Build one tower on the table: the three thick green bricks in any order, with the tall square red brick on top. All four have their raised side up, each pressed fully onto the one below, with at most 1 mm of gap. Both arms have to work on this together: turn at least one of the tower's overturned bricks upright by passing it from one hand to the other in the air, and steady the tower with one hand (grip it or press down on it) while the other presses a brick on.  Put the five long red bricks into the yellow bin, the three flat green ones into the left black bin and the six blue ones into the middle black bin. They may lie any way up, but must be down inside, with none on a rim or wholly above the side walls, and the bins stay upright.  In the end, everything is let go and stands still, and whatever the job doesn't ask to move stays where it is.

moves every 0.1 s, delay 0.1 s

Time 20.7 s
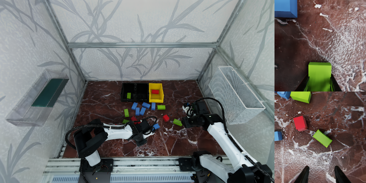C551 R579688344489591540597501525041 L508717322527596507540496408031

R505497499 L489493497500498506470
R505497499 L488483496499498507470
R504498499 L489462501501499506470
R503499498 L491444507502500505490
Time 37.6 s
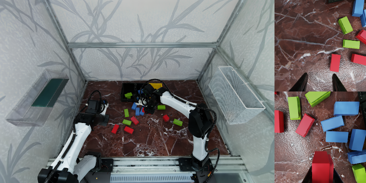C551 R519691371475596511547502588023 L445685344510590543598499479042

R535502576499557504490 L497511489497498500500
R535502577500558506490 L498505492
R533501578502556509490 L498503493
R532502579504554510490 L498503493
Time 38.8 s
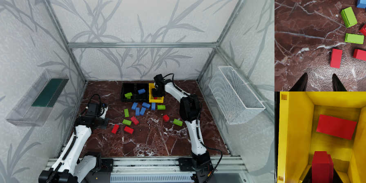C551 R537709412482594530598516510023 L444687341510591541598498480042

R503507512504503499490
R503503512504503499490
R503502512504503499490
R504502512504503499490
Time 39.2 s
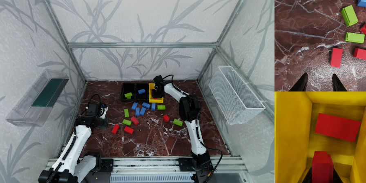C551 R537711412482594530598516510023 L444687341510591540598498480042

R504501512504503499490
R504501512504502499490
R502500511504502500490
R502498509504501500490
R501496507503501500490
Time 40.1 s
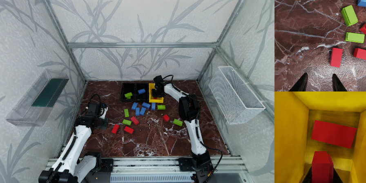C551 R537711415484593533599514508023 L444687341510591540598498480042

hold
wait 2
R500499498499500500514
R500499497499500500510
R501491495498500500509
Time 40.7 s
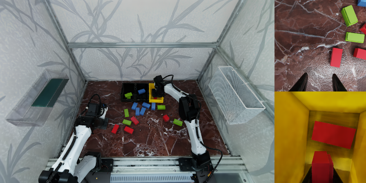C551 R537711415484593534599514508034 L444687341510591540598498480042

R502483493497500499500
R501462491497499499500
R500445489497499499500
R489440475498494498500
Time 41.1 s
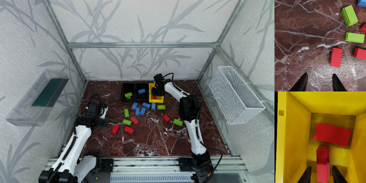C551 R537700416483592534599515508033 L444687341510591540598498480042

R478442460499489496500
R466467439498484494500
R455482429499480493500
R453499424499479493504
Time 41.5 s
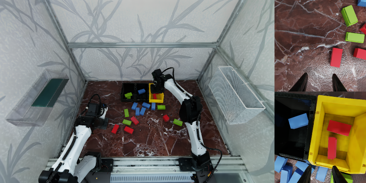C551 R528691403483594530597511519033 L444687341510591540598498480042

R455506431501479494500
R458509436502480495505
R458507438502480495500
R457504439503480496500
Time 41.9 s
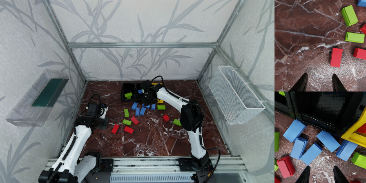C551 R514698379485596523591505540039 L444687341510591540598498480042

R456503438503480497500
R462504442503481498500
R466504447502483498500
R479507466503489500500
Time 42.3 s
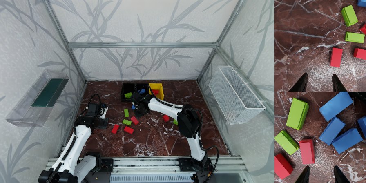C551 R499702359484597519581502558039 L444687341510591540598498480042

R490509482503494500500
R500510493502497500500
R503505498
R503501499
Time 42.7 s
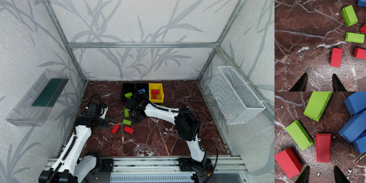C551 R496706355483597519578501563039 L444687341510591540598498480042

R503500498
R504498498
R504498498
R505498497
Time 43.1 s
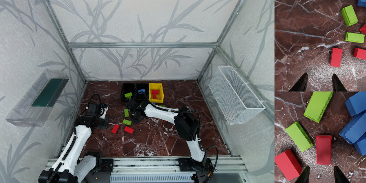C551 R496706355482596520578501563039 L444687341510591540598498480042

R505498497
R504497497
R501494499
R500493500
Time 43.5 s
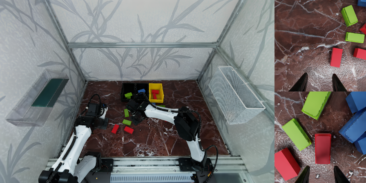C551 R497707354484597520577500563039 L444687341510591540598498480042

R500495500
hold
hold
R500502499
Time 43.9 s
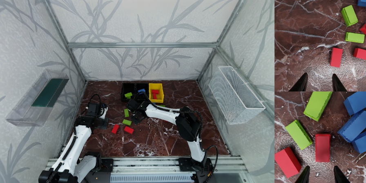C551 R497706354482596521577501564039 L444687341510591540598498480042

R500502499
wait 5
R498507502
R496513505
R494524508
R492534510
R493536509
R495532507
R497525505
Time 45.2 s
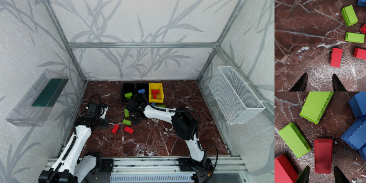C551 R495713356483596520577500563039 L444687341510591540598498480042

R497522504
R498523503
R500524502
R501525501
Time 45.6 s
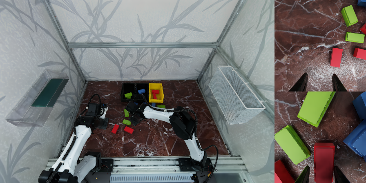C551 R494715357482596521577501563039 L444687341510591540598498480042

R501524501
R501521501499500498481
R502518500499500498481
R503508500498500497488
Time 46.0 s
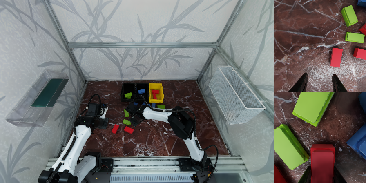C551 R494718357482596521577501563031 L444687341510591540598498480042

R504501499498500497489
R506491498498500496470
R507483497498500496470
R509462502500497497470
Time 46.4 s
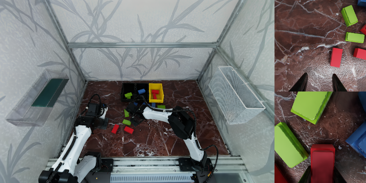C551 R496717356485597519577500563031 L444687341510591540598498480042

R510443507502494498490
R520439530507487499490
R530444550511482498490
R543461562511479495490
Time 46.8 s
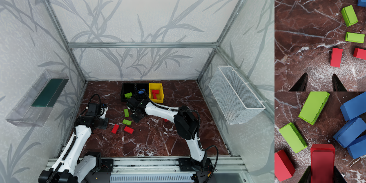C551 R500701363483596523572496569031 L444687341510591540598498480042

R547474565511477491490
R545478563511475490490
R541479561511473490490
R540483561511473490490
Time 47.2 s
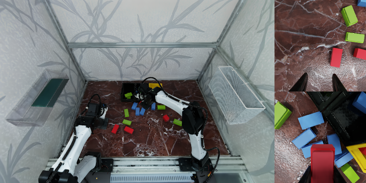C551 R518690388484593534556480580031 L444687341510591540598498480042

R541489562509473489490
R541495563508474488490
R539496563508475488490
R533505559508477489490
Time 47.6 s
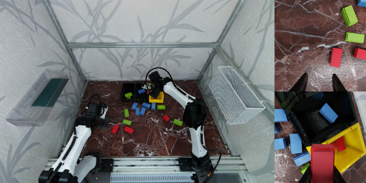C551 R534684410487589544538464585031 L444687341510591540598498480042

R528513555507479490490
R518528544504483493490
R510537535503486495490
R502544525501490498490
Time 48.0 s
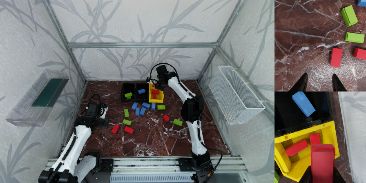C551 R543688423489588547524457587031 L444687341510591540598498480042

R497545522502492500490
R493544517501495501490
R493544511500496502490
R493536508499497502490
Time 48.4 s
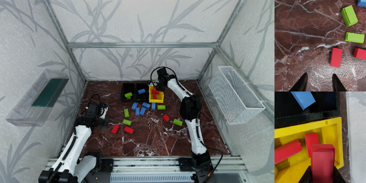C551 R544698427489587547519455587031 L444687341510591540598498480042

R493528505499498502490
R493519506500498503490
R494516504499498503490
R494516503499498502490
